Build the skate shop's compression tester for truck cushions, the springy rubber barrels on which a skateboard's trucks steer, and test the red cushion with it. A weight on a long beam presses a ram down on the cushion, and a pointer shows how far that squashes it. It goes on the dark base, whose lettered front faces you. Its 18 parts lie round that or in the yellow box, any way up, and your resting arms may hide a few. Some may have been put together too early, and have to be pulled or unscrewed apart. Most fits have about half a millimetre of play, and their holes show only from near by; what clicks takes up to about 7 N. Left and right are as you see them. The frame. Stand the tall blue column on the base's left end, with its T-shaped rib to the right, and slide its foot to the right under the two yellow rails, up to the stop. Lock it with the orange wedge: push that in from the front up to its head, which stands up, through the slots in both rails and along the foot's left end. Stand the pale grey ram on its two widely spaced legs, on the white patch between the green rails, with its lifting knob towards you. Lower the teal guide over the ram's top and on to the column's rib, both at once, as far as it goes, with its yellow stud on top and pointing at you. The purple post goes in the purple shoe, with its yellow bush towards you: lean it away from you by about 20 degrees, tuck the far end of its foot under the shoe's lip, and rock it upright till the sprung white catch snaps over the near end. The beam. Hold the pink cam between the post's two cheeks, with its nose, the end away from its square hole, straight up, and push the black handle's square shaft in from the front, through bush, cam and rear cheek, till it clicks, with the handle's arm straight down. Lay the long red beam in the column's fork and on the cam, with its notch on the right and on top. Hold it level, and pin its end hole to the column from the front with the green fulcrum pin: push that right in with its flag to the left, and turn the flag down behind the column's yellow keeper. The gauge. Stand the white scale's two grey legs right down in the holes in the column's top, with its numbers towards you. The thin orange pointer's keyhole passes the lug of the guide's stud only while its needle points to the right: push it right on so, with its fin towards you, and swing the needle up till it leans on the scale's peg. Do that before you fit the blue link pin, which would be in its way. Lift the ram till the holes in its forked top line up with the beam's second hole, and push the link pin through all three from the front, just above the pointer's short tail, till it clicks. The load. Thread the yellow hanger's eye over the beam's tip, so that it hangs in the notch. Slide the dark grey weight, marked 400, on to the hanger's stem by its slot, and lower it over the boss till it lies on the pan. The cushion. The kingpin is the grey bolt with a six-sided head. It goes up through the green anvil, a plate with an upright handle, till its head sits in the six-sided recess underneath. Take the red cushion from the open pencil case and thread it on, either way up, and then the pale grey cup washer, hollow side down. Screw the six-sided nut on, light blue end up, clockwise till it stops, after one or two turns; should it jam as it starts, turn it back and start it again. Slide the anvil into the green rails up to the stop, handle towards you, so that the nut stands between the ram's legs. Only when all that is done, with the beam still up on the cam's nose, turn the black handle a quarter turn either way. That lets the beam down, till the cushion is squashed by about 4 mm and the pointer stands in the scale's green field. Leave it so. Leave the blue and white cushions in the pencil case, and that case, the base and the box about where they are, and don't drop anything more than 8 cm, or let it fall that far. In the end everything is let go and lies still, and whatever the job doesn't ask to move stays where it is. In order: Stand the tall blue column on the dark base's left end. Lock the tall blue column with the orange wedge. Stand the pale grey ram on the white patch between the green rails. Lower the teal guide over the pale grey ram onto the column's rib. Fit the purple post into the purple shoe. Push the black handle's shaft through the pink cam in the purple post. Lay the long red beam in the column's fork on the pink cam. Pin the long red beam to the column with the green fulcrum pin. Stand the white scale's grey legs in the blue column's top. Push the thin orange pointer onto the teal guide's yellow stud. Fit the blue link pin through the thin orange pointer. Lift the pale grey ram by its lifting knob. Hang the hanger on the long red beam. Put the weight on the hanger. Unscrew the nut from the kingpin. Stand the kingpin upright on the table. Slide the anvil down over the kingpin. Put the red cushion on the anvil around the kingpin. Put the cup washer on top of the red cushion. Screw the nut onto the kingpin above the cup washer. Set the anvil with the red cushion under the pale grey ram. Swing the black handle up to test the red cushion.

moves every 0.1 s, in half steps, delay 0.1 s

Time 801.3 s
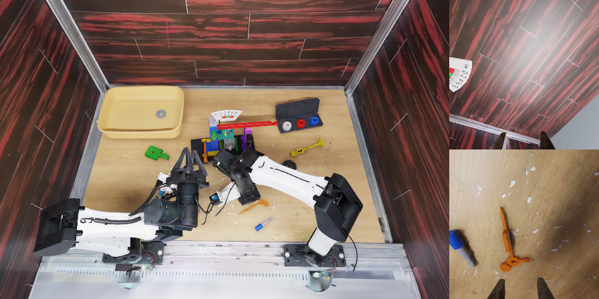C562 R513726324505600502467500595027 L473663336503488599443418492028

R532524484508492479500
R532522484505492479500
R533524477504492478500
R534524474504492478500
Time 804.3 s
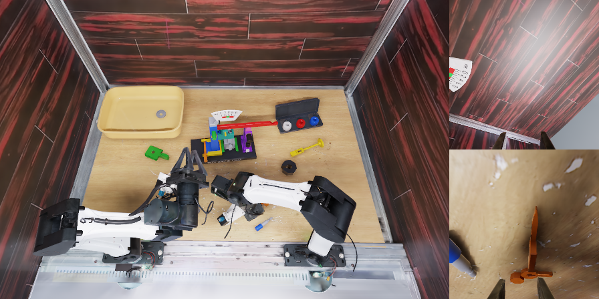C562 R521740318524596513454499589027 L473663336503488599443418492028

R494522514504498504500
R497522511
R495518513
R495516513
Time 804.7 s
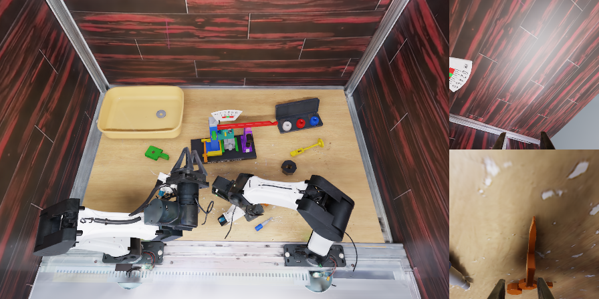C562 R521743319523596514454498589027 L473663336503488599443418492028

R495516513
R497514511
R495508510
R493504510
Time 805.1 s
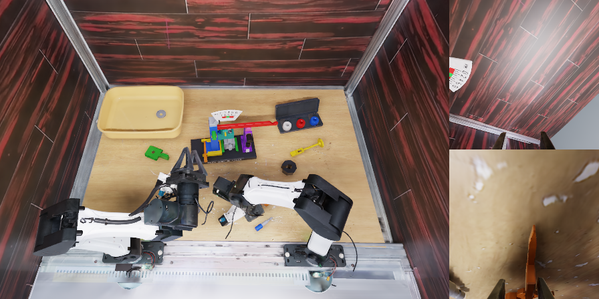C562 R521746319523596514454498589027 L473663336503488599443418492028

R493502510
R494500508
R495500507
R495498507
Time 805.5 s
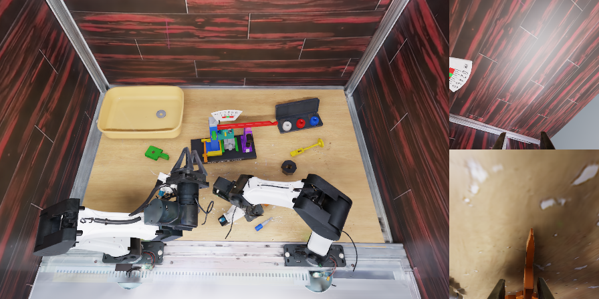C562 R521746319523596514454498589027 L473663336503488599443418492028

R495498507
R497498506
R498498504
hold
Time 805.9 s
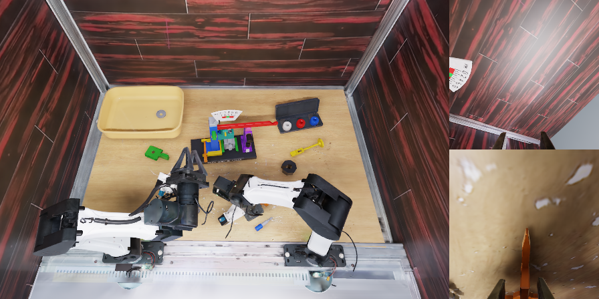C562 R521746320522596515454497589027 L473663336503488599443418492028

hold
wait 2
R497498500500500500495
R497498500500500500495
R497498500500500500494
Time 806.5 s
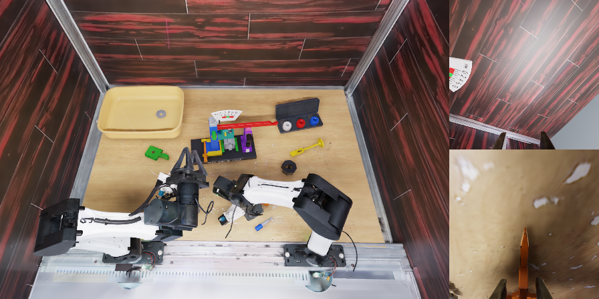C562 R521746320522596515454497589025 L473663336503488599443418492028

R497498500499500501494
R499498501500500500494
R499498501500500500494
R499500499500500500494
